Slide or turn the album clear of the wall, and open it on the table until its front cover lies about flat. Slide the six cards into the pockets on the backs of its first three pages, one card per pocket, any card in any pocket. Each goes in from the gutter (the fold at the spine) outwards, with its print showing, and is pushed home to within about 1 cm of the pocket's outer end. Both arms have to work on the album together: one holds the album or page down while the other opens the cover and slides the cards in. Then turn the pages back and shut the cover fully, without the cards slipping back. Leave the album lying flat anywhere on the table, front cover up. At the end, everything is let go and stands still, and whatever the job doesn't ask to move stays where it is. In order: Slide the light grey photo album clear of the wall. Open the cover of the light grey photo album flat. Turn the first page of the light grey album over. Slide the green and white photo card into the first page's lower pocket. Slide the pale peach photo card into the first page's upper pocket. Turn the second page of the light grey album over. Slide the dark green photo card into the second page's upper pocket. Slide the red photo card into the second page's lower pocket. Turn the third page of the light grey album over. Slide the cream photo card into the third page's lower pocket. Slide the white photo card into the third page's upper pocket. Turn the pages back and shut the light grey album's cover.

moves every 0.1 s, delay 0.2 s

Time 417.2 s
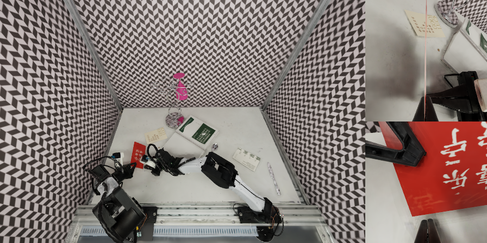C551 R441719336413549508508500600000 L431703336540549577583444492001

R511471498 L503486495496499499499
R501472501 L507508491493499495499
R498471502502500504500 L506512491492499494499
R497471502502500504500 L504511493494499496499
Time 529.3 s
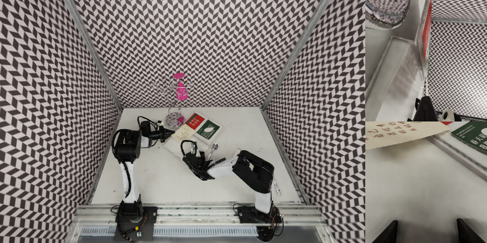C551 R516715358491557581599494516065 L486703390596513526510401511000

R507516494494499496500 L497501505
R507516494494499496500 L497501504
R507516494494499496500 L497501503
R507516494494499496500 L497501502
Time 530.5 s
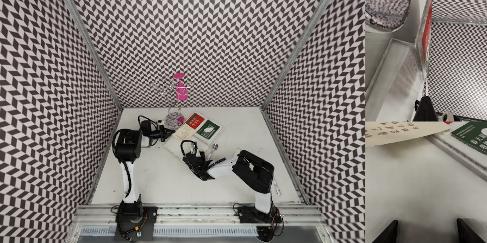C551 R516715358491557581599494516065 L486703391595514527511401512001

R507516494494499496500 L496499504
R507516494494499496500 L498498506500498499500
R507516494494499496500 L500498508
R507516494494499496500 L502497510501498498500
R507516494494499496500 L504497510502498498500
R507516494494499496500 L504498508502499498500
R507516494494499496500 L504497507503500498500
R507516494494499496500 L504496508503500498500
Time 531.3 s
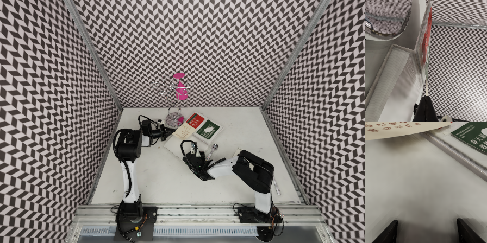C551 R516715358491557581599494516065 L486703394595514529510401513001

R507516494494499496500 L505496507503501498500
R507516494494499496500 L505495506502501498500
R507516494494499497500 L503495504
R507516494494499497500 L502495503
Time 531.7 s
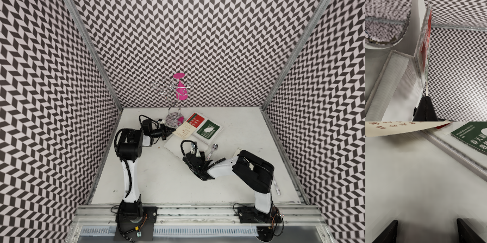C551 R516715358491557582599493516065 L487703396594513530510401513001

R506516494494499497500 L502495502
R506516494494499497500 L502495502502501499500
R506516494494499497500 L501495502502501499500
R506516494494499497500 L501495502502501499500
R506516494494499497500 L501495502502501499500
R506516493494499497500 L501495501502501499500
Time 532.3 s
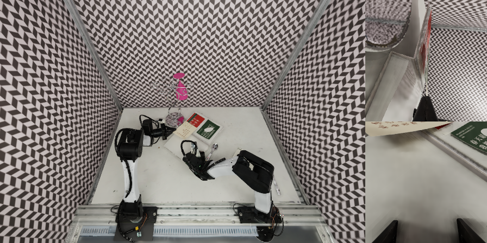C551 R516715359491557582599493516065 L487703396594513531509401513001

R506515493494499497500 L501495500
R506515493494499497500 L500495500
R506515493494499497500 L500495500
R506515493494499497500 L501495500
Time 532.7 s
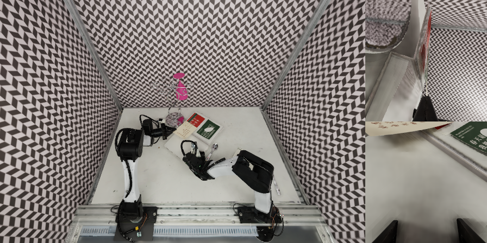C551 R516715359491557582599493515065 L488703396594513530509401513001

R506515493494499497500 L501495500503501499500
R506515493494499497500 L500495500503501499500
R506515493494499497500 L501496500503501499500
R506515493494499497500 L500496500
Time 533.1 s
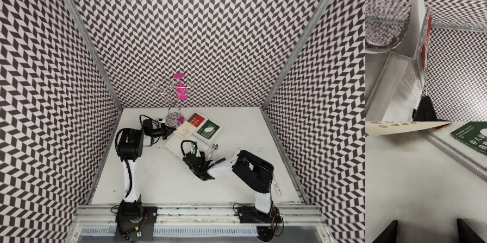C551 R516715359491557582599493515065 L488703397594512531509401513001

R506515493494499497500 L501496499
R506515493494499497500 L500496499
R506515493494499496500 L501496499
R506515493494499497500 L500497499503501500518
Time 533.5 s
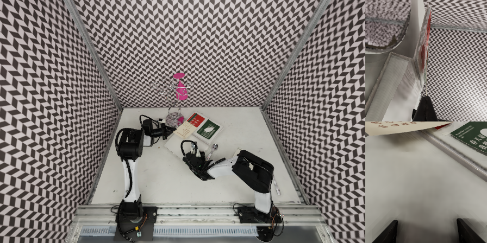C551 R516715359491557582599493515065 L488703397594512531508401513001

R506515493494499497500 L501498499502501500518
R506515493494499497500 L501498498503502500530
R506515493494499497500 L502497496504504500519
R506515493494499497500 L502497495504504500521
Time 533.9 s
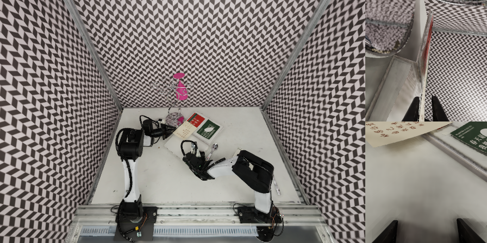C551 R516715359491557582599493515065 L487704398593513533508401515022

R506515493494499497500 L502496495504504500512
R506515493494499497500 L502495495504504500507
R506515493494499497500 L502495495504505500500
R506515493494499497500 L503495495504505500500
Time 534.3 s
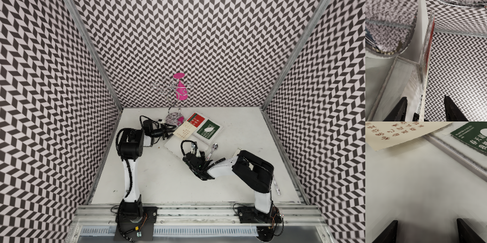C551 R516715359491557582599493515065 L487705398593513534508402516046

R506515493494499497500 L503495495505505500500
R506515493494499497500 L503494495505505499500
R506515493494499497500 L502494495504504499500
R506515493494499497500 L501495497503503499500
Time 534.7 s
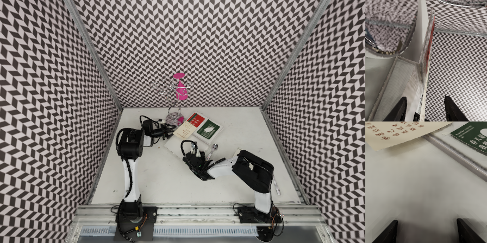C551 R516715359491557582599493515065 L487705398593513533509401515047

R506515493494499497500 L501496498503502500500
R506515493494499497500 L501496500
R506515493494499497500 L500497501
R506515493494499497500 L500498501
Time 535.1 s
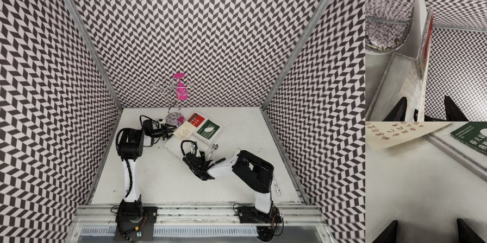C551 R516715359491557582599493515065 L488705397595512530509401513047

R506515493494499497500
R506515493494499497500
R506515493494499497500
R506515493494499497500 L495499499
R506515493494499497500 L491499498
R506515493494499497500 L488499496
R506515493494499497500 L486499494
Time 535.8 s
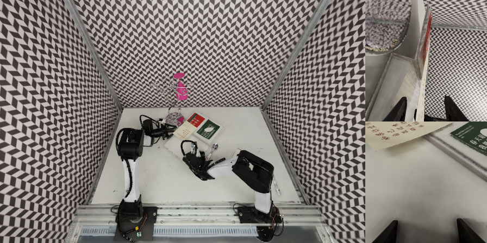C551 R516715359491557582599493515065 L488704397595512530509401511047

R506515493494499497500 L477497491497499504500
R506515493494499497500 L470495488495499507500
R506515493494499497500 L467485481494500510500
R506515493494499497500 L467477476495501512500
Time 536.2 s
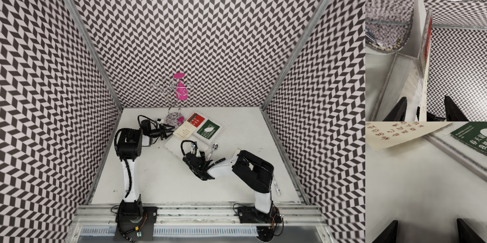C551 R516715359491557582599493515065 L483705396594513530510401511047

R506515493494499497500 L478476476501502514500
R506515493494499497500 L488480476506503516500
R506515493494499497500 L495488475510503517500
R506515493494499497500 L496492477512502519500
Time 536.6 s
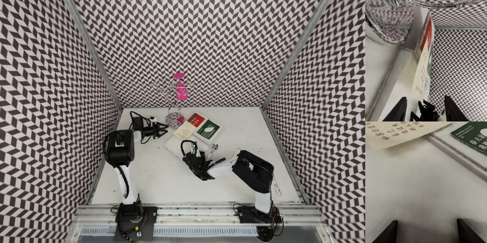C551 R516715359491557582599493515065 L474697393592523532522403508047

R506515493494499497500 L497493476515502519491
R506515493494499497500 L499496474515502520491
R506515493494499497500 L500499473515502520487
R506515493494499497500 L501501474516501520492
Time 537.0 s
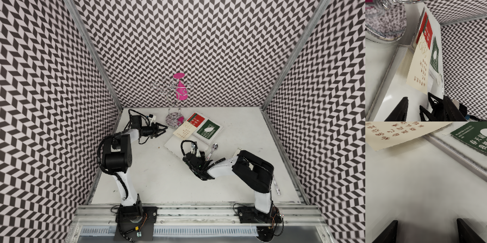C551 R516715359491557582599493515065 L473693388588533534538408492041

R506515493494499497500 L503502473517502520488
R506515493494499497500 L503503474517501520492
R506515493494499497500 L503502477519501520488
R506515493494499497500 L503502479520501521492
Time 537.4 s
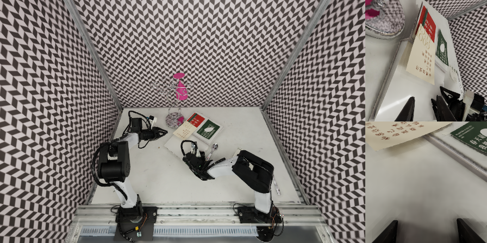C551 R516715359491557582599493515065 L474692380582542538553419476026

R506515493494499497500 L503503481521501521488
R506515493494499497500 L502504482521501521492
R506515493494499497500 L501506483522500520493
R506515493494499497500 L500506485522500520500
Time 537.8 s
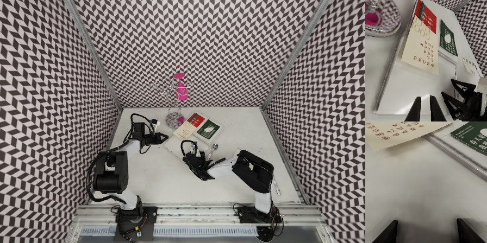C551 R516715359491557582599493515065 L476693373575549544565436460011

R506515493494499497500 L500506488522500520494
R506515493494499497500 L499504491522500520500
R506515493494499497500 L498504493523500520500
R506515493494499497500 L497504494523500520500
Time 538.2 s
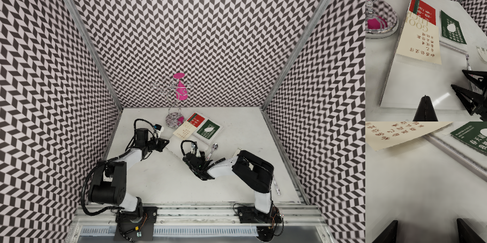C551 R516715359491557582599493515065 L478696367568552552573457447000

R506515493494499497500 L496504497523500520500
R506515493494499497500 L495503500523499520500
R506515493494499497500 L498506507517498515500
R506515493494499497500 L501509512510498511500
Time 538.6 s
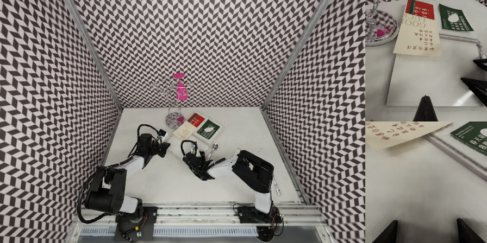C551 R516715359491557582599493515065 L479699364560553560577483438000

R506515493494499497500 L505512517504497507500
R506515493494499497500 L507517518500497506500
R506515493494499497500 L509513520499497505500
R506515493494499497500 L509510522500497504500
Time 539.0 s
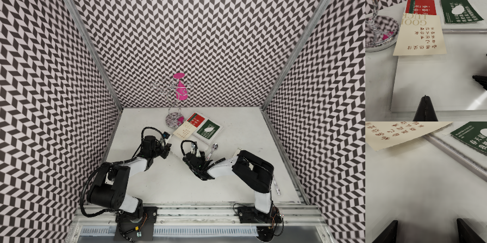C551 R516715359491557582599493515065 L481703366555554563577496436000

R506515493494499497500 L509508521499497504500
R506515493494499497500 L508509518498497504500
R506515493494499497500 L505506513498497504500
R506515493494499497500 L503506509497497503500
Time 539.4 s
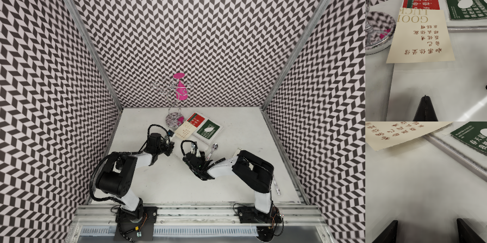C551 R516715359491557582599493515065 L485707372553557563577498436000

R506515493494499497500 L502508506495497503500
R506515493494499497500 L503510505494497503500
R506515493494499497500 L503510504494498503500
R506515493494499497500 L502509503495497503500
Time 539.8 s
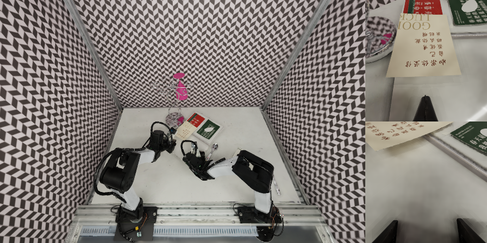C551 R516715359491557582599493515065 L487707376552558563577500437000

R506515493494499497500 L501509503495497502500
R506515493494499497500 L501509503496497502500
R506515493494499497500 L500508501496497502500
R506515493494499497500 L499507499496497501500
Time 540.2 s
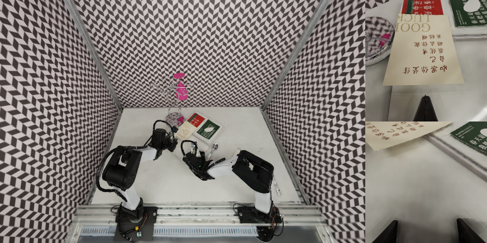C551 R516715359491557582599493515065 L489708378551559562577500436000

R506515493494499497500 L498506498496497501500
R506515493494499496500 L498506499497497501500
R506515493494499497500 L498506499497497501500
R506515493494499497500 L498506498497497501500
R506515493494499497500 L498505498497498500500
